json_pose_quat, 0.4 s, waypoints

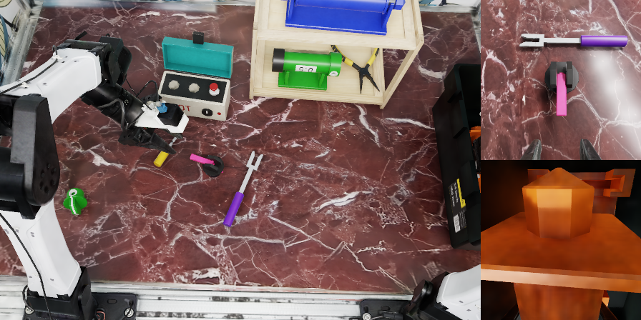R 269 -443 89, 5 5 -100, 0 -100 -5, 46. L 313 155 83, -22 -67 -71, -95 33 -2, 33. Camera -49 19 822, 41 0 -91, 2 -100 1
{"right": {"position": [0.269, -0.443, 0.089], "rotation": [0.027, -0.999, -0.001, -0.023], "gripper": 0.046}, "left": {"position": [0.313, 0.155, 0.083], "rotation": [0.306, 0.533, -0.755, 0.229], "gripper": 0.033}}

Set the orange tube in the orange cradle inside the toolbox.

{"right": {"position": [0.270, -0.443, 0.079], "rotation": [0.032, -0.999, -0.001, -0.024], "gripper": 0.000}, "left": {"rotation": [0.306, 0.533, -0.754, 0.229]}}
